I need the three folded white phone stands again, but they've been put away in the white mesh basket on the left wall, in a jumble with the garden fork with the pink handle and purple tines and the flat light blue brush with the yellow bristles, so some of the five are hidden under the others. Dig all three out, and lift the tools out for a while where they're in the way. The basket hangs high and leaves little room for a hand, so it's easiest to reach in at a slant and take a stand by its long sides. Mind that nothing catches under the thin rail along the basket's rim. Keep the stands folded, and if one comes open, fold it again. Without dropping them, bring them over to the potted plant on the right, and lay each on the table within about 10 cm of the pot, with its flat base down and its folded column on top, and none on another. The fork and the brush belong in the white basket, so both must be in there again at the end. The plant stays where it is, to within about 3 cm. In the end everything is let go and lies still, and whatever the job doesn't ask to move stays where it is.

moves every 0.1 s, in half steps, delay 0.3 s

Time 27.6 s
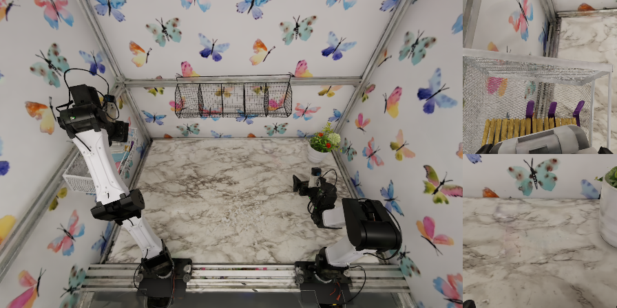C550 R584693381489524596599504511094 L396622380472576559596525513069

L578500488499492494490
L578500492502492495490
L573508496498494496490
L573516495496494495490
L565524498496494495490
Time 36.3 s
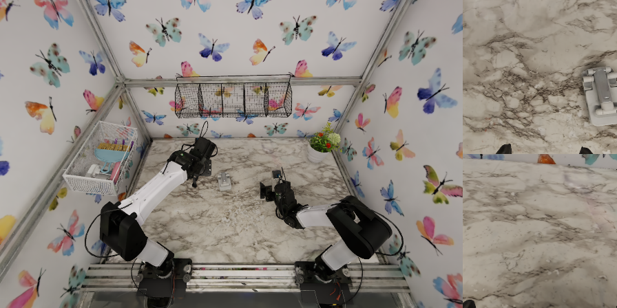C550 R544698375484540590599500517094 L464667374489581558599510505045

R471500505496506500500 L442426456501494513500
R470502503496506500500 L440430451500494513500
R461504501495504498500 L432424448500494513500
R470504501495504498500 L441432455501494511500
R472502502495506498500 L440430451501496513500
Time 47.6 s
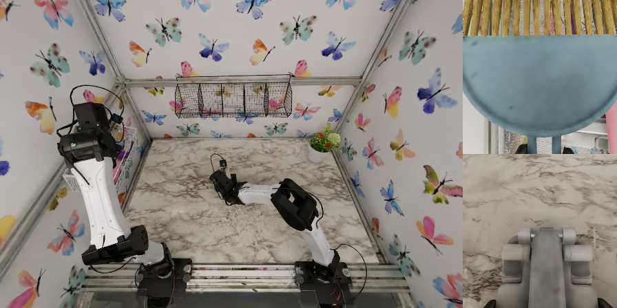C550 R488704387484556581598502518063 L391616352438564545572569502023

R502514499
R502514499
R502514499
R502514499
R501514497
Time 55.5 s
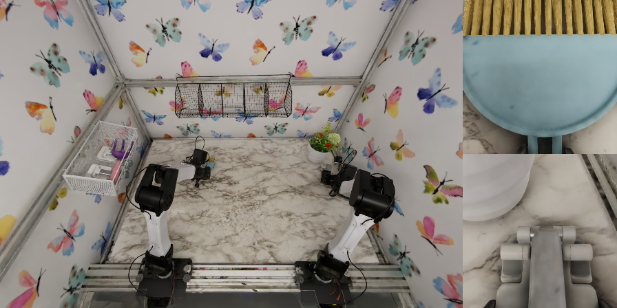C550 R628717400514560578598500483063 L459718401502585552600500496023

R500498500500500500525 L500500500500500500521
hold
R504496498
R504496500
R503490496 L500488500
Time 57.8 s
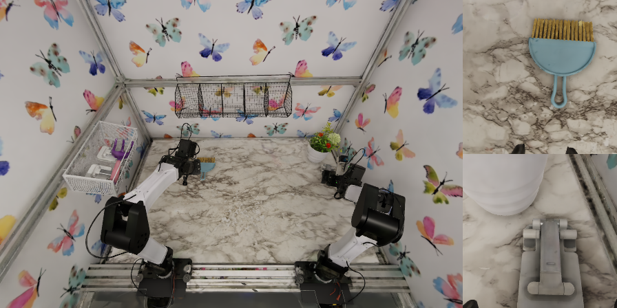C550 R624703388513560579599500484090 L451680382496582558600501506027

R480492472500510500500 L475440447507490506500
R474494468498514501500 L472428440509488505500
R482494475499512503500 L478430453511490504500
R484492476501514502500 L479424455513488505500
R484494476501516502500 L474428450511488506500
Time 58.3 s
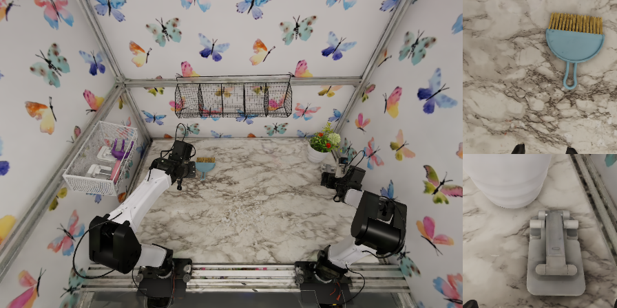C550 R621700385514559579598499483090 L448672373491581558599503511027

R477494473501516502500 L471424443511486506500
R484494476501516502500 L473434453511488506500
R487494477500518500500 L473430451511488506500
R485496478498518501500 L471432447510486507500
R478496477498518501500 L468424440510486507500
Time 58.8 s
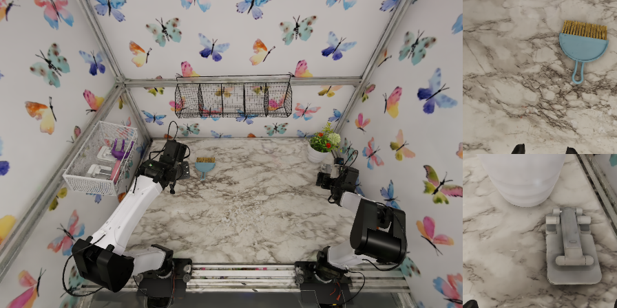C550 R615697383516558580598500480090 L444660365486577562598503518027

R489496476498516501500 L470436450510488507500
R491498476500518500500 L466438447510486507500
R489498476500520500500 L465440444508486507500
R480498476500520500500 L462430438508484507500
R488498479501518502500 L467440449510488507500
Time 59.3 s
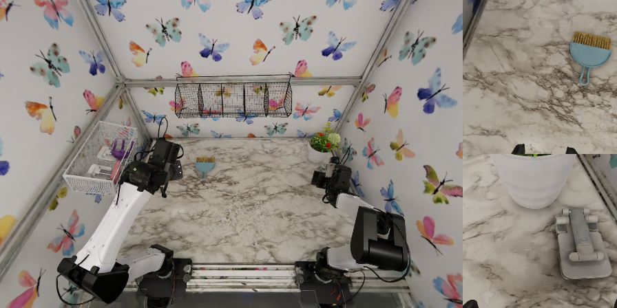C550 R610694382520558579597499476090 L440647357481574565597504524027

R492496479501520502500 L462442447510486507500
R492496477500522500500 L458442443508486507500
R483494477500520500500 L453432438510486507500
R492494479500518500500 L461444450509488505500
R494492478502520499500 L454450449507488506500
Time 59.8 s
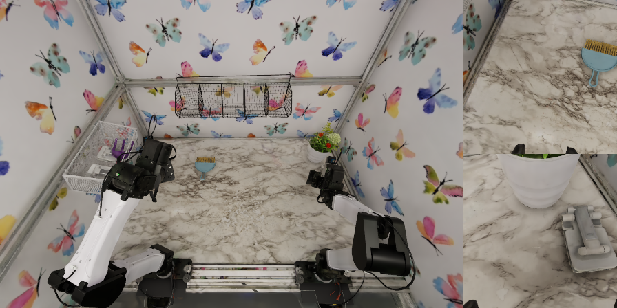C550 R604693381524557578596499471090 L435637348475571566595505531027

R492490479502522499500 L446452450508488507500
R484486481504522498500 L439446449510488507500
R481478483504524498500 L433448452511492506500
R479472483506528499500 L432450454511498506500
R490472487508526498500 L460466470507506506500
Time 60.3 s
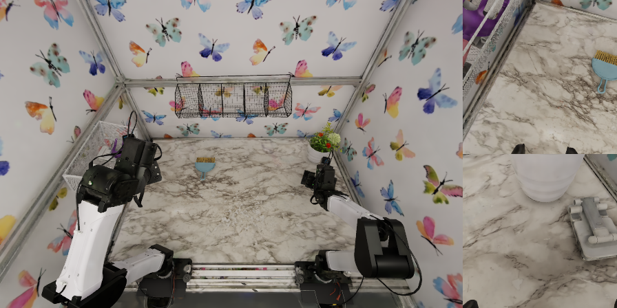C550 R598692379528558577594499467090 L428625340469567567592503539027

R494470487508526498500 L477464484509516505500
R498472486508526498500 L486466498511522504500
R494472487508524498500 L471464496511516506500
R501476488508522498500 L494466507512522507500
R507480488505522497500 L502468514512528507500
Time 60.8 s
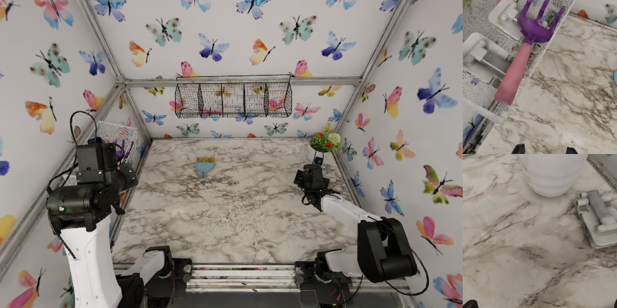C550 R590690377534557574591498460090 L413619330461565565586501551027

R508482489505520497500 L503470516512526507500
R505482491505518497500 L489470510512516507500
R505486491504516498500 L496470511511518508500
R505488491503516496500 L500472509511518508500
R506490493503514496500 L501476506509516509500
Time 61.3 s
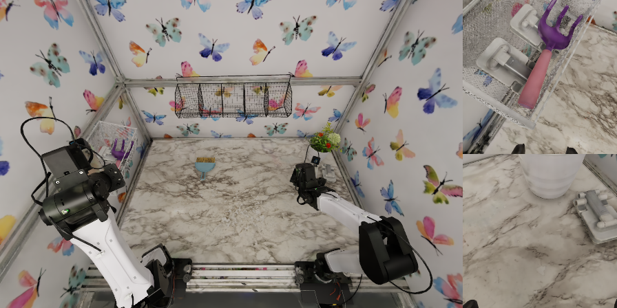C550 R586687377538556574589499455090 L408616329461564567586499551027

R506492493503514496500 L502480504508514507500
R507494492503514496500 L501480502507514506500
R510494493503514496500 L504482503505512506500
R513494494503512496500 L509486505505512506500
R514496496503512496500 L514492507503512507500
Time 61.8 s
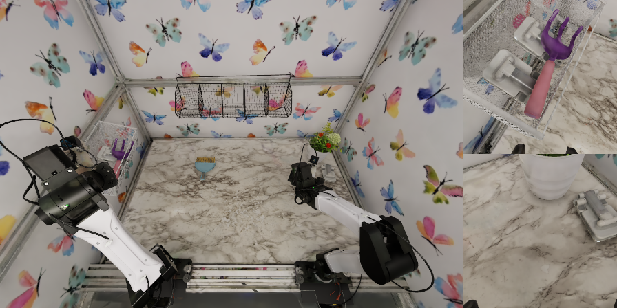C550 R584685376540555573588500453090 L405613329462561570587498549027

R514496498502510495500 L513490505503510507500
R514496498502510495500 L512490503503508507500
R514494498503510496500 L510490502503508507500
R512494497503508496500 L510490502505506506500
R508496498 L507492501504504505500
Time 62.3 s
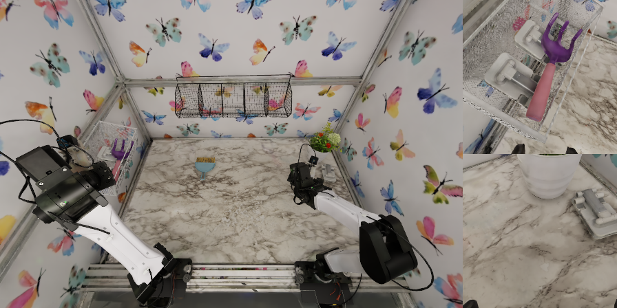C550 R584685376541555572587499451090 L404613329464561571588498547027

R504498498 L501494502
L497498504
L495500504
L495502504
L496502502
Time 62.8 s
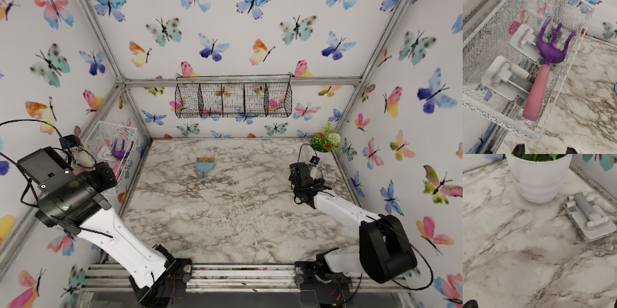C550 R586685375545553571585499447090 L406611329464558573590500544027

hold
hold
hold
L490516522493504494500
L483530543486508489500
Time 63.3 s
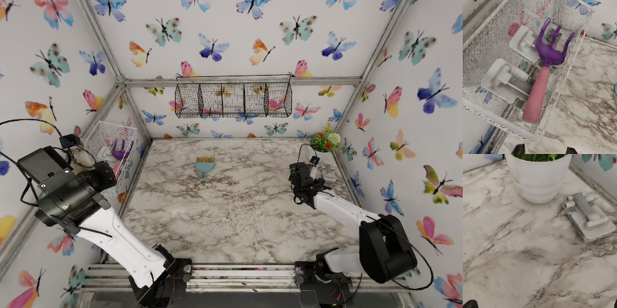C550 R586685375545553571585499447090 L406611329464558573590500544027

L471544560482510484500
L460552565478504482500
L461552563479502483500
L468548559480504485500
L469546556480504485500
L471542556482504484500
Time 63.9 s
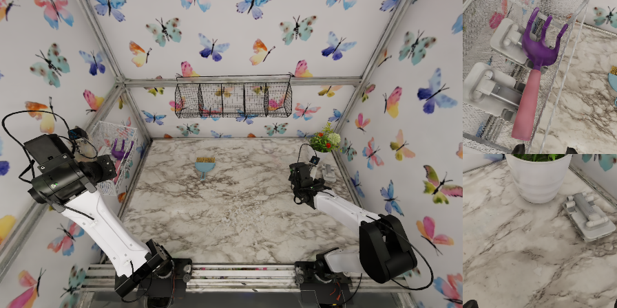C550 R586685375545553571585499447090 L401620341478570568593495536027

L473540555482506484500
L474542552480506485500
L481546544480508485500
L487546535480510485500
L496536520483508488500
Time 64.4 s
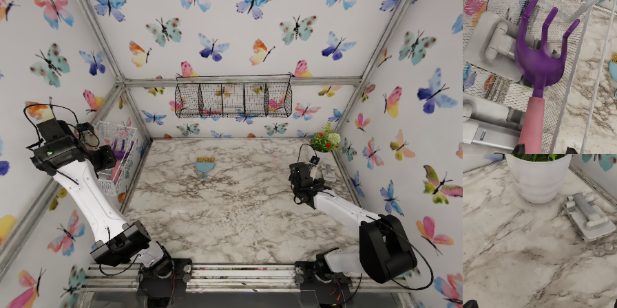C550 R586685375545553571585499447090 L395629353488579560594490533027

L503530512486510489500
L510526507489510490500
L511526506489510490500
L511522504489510492500
L512522503491508491500
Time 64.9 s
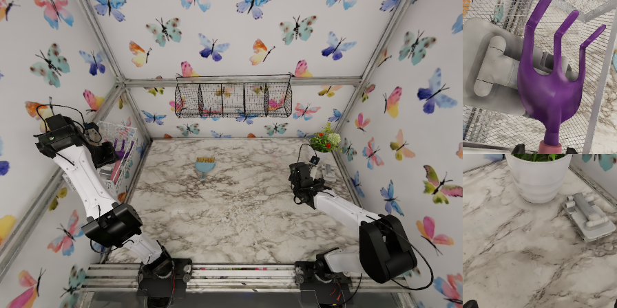C550 R586685375545553571585499447090 L390637361496585552594486530027

L513520500491508491500
L515518499493506490500
L515522499490506489500
L515528499490506489500
L513526499490506489500
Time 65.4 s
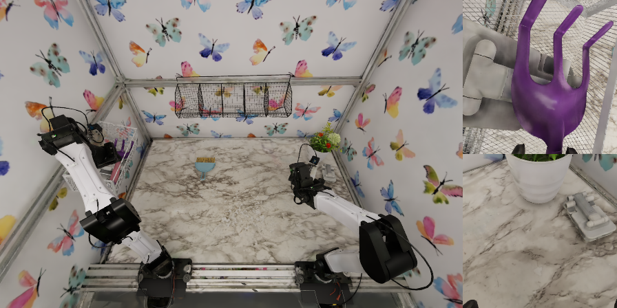C550 R586685375545553572585499447090 L390641363500587550595484527027

L514520496491506491500
L512512497495504494500
L511510495493504494500
L511510495493504494500
L509510496493504494500
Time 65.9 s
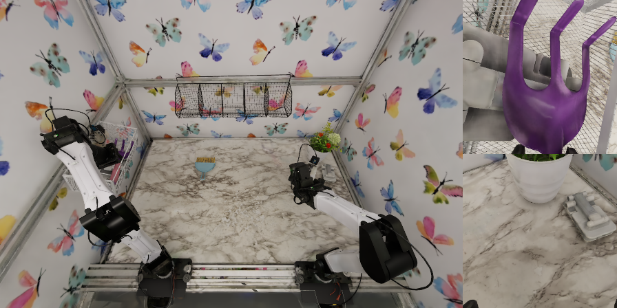C550 R586685375545553572585499448090 L391643364503588548595482526027

L508508494496502495500
L506504495
L502502495
L503500496
hold
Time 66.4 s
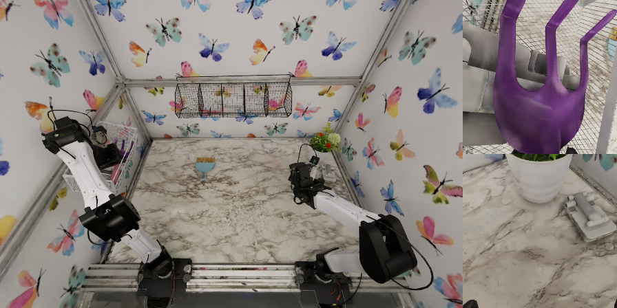C550 R586685375545553572585499448090 L392644364506588546595481525027

hold
hold
hold
L500500500500500500472
L500500500500500500472
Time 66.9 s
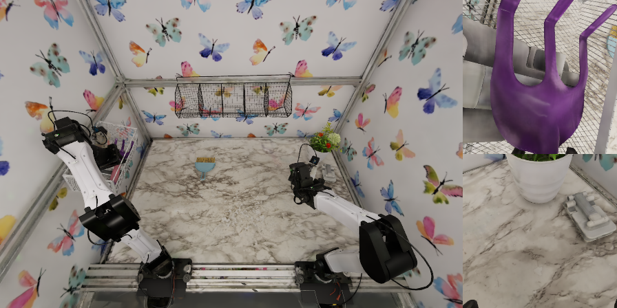C550 R586685375545553572585499448090 L392645363507589546595480525027

L496502497497496499481
L496504497496492497482
L496504497496492497482
L495494498501496502490
L493484499504498505490
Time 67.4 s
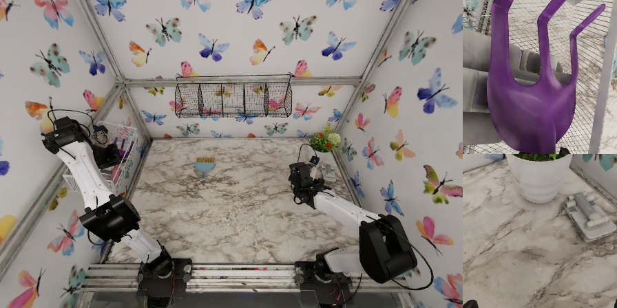C550 R586685375545553572585499448090 L392644364507588547596481521019

L489470501510500511490
L487456501514504516490
L489442505518504520490
L491430504522506523490
L497422504523506525490
L504414500523506527490
L516412497524502524490
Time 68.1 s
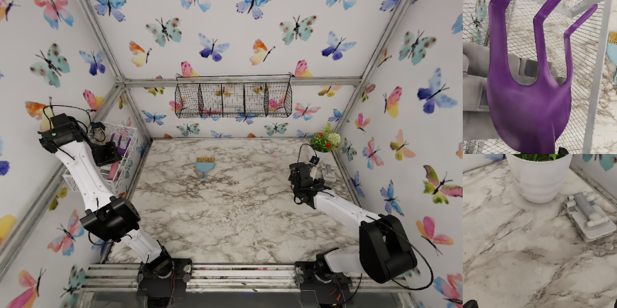C550 R586685375545553572585499448090 L391639364502586551597485521017

L526412494524500522490
L523436493518500516490
L514450493515502513490
L506468493510502511490
L503474496509504509490
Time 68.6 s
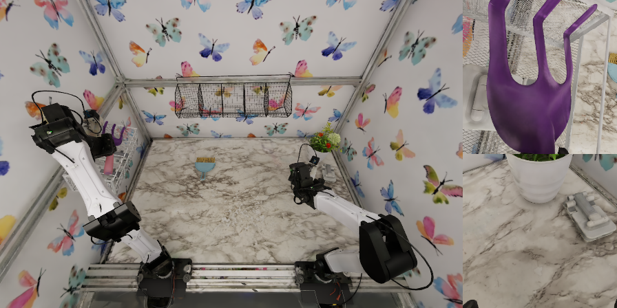C550 R586685375545553572585499448090 L393625365492579561598494521017

L501478497507504510490
L502478499509506509490
L502478499507506510490
L502482499506506508490
L500484500505504506490
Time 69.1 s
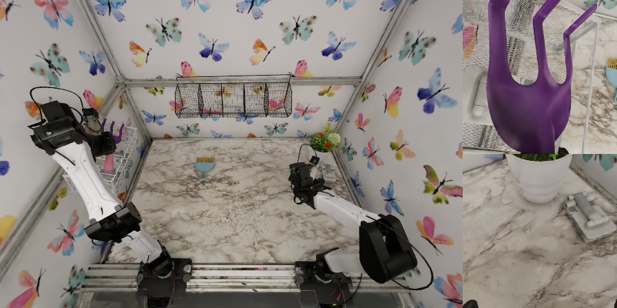C550 R586685375545553572585499448090 L394624364491578562597494522017

L501494502
hold
hold
hold
L528494509501492497490
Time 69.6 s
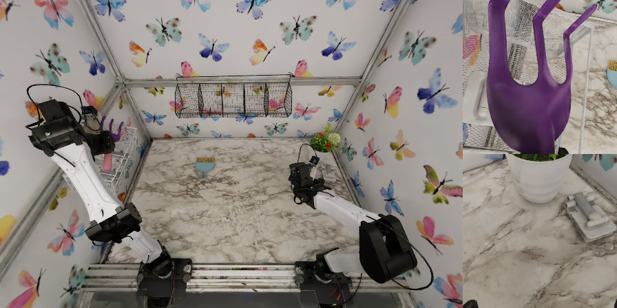C550 R586685375545553572585499448090 L394621364489576564598497520017

L555490514501484493490
L575490518501480488490
L571494515500474487490
L563504517498474486490
L561514522495476485490
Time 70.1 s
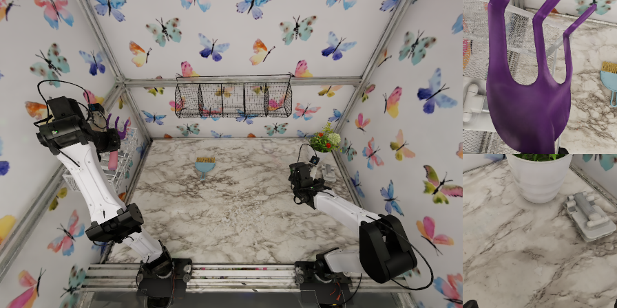C550 R586685375545553572585499448090 L401620366490576565598496519017

L560522525493482486490
L559526527493488486490
L553538533493494486490
L546548538494498487490
L531562543494502487490
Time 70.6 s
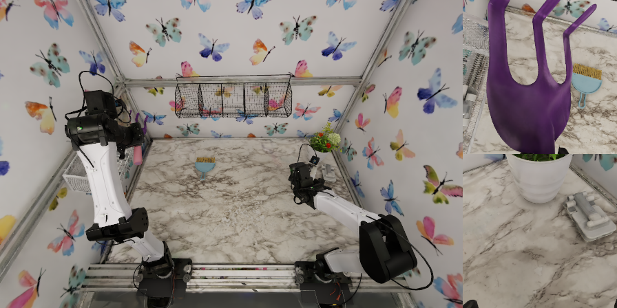C550 R586685375545553572585499448090 L419619370494576564597489522017

L522566547498504490490
L512568550502506490490
L513566551505508491490
L512564554505508491490
L510562555506510493490
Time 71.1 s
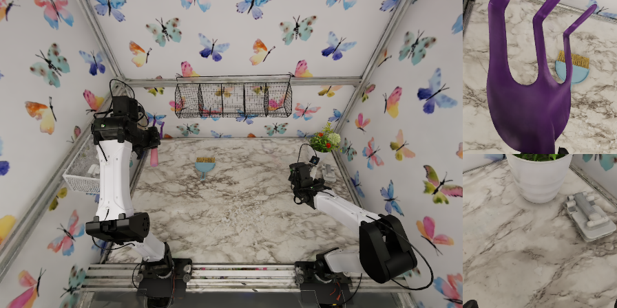C550 R586685375545553572585499448090 L427632375502581558597484519017

L508566554506510493490
L505572553504510494490
L505574553504510494490
L503576554501510493490
L499584555499510494490
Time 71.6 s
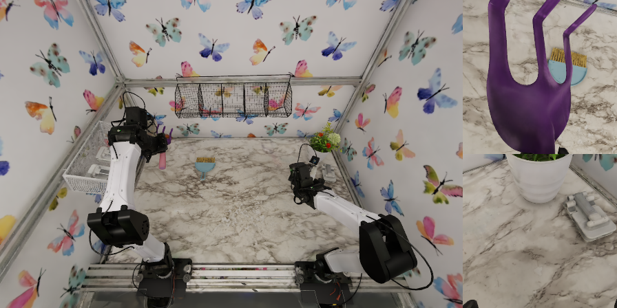C550 R586685375545553572585499448090 L430647383509582557597479514017

L498592556497508493490
L494596554497508493490
L495594551497506493490
L494592549497506493490
L493592547497506493490
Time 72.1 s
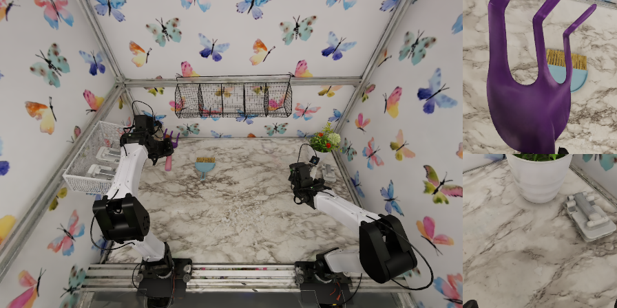C550 R586685375545553572585499448090 L431663392517581556597475507017

L493594547496506491490
L493598545496506491490
L494598543494506492490
L493600541494504492490
L493598541494504492490
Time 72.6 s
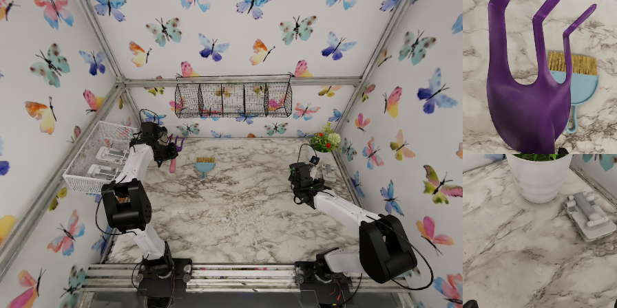C550 R586685375545553572585499448090 L431677400522582554596472504017

L494600538494504492490
L493602537493504490490
L494598534493504490490
L493574523494504492490
L494566516496502495490
